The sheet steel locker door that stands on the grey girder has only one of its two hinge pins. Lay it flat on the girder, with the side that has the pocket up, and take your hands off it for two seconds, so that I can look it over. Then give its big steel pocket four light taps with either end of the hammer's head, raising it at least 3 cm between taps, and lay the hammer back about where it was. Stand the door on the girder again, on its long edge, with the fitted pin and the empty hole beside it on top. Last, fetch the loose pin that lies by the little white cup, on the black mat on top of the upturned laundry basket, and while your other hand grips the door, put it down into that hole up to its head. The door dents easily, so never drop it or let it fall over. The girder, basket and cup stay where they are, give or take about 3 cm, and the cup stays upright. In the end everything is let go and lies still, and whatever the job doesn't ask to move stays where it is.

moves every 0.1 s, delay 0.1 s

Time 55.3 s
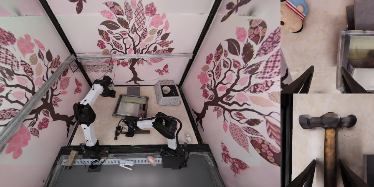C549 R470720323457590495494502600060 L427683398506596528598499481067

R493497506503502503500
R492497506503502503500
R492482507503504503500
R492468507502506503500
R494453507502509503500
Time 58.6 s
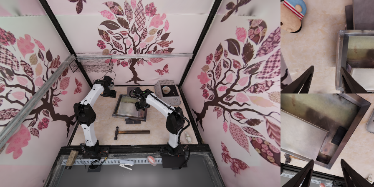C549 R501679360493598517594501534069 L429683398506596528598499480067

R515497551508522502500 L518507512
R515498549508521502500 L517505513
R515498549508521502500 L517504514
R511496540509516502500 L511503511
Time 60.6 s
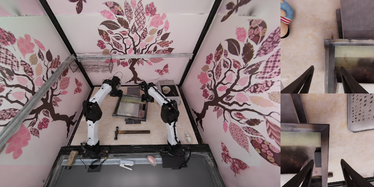C549 R515686383505599515600496492069 L442689404507596527598499480067

R499494516508503501500
R498496511505502501500
R498497506503501501500
R498499502
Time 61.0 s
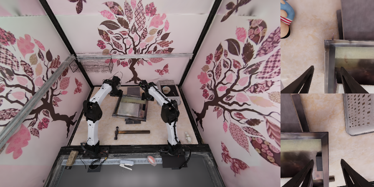C549 R515685387505598521599497489069 L442689404506596528598499481067

hold
R500501498
R500502497
R500502497
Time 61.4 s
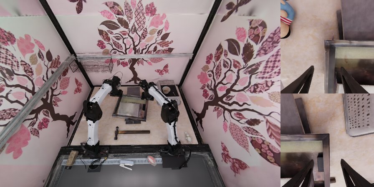C549 R515685388505597523599498488069 L442689404506596528598499481067

R500502497
R501502498
R501502498
R501502498
R500501498
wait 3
R500507502499499500500 L501507502499500499500
R500514504498499500500 L500514505498500500500
R500522507497498500500 L500522507497499500500
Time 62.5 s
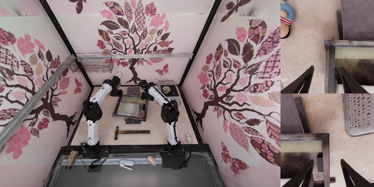C549 R515685388505597522599498488069 L442689404506596528598499481067

R499526510496498501500 L501524507496499500500
R499524511497498501500 L501521507497499499500
R498517509498498502500 L501513505
R497512507499498502500 L501509504499500499500
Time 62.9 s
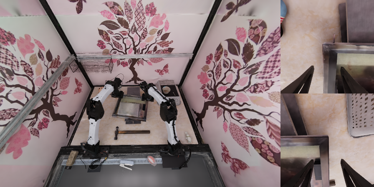C549 R516692389506598518599496488069 L443697406505597523598500481067

R496510506499498502500 L500507503
R497512506 L500510503498500499500
R497512506 L500511502
R498511506499499502500 L500510502497500499500
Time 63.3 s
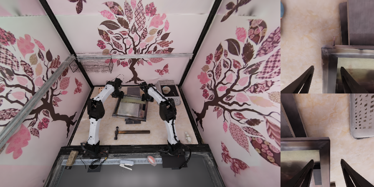C549 R516695391506598517599496489069 L443700408505597523598500481067

R498511506 L499509502
R498511505 L499507501
R498508504 L498505498
R498506503 L498503498
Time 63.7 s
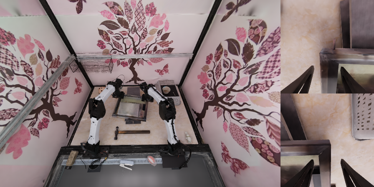C549 R516697392505599516599497489069 L443702409504597522598500481067

R498504502 L498503498
R498504502 L498503498
R499504502 L498503498
R499504502 L498503498
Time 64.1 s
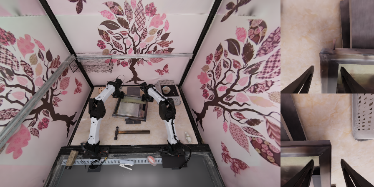C549 R516698392505599516599497489069 L443702409505597522598500481067

R499503502 L499503498
R499503501 L500503498
R499502500 L500503498
L500503498
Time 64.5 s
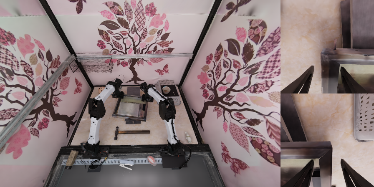C549 R515699392504599516599498490069 L443702409505597522598499482067

L500502498
hold
hold
hold
R500499500499500500460 L500501499499500500460
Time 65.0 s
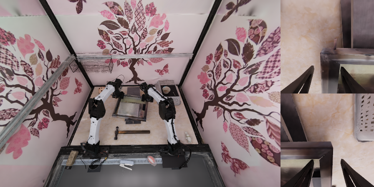C549 R515699392504599516599498490069 L443703408505598521598499482067

R500499500499500500460 L500501499499500500460
R500499500499500500460 L500500499499500500460
R500498500500500500471 L500498500500500500471
R499496501501500501481 L501497500500500500481
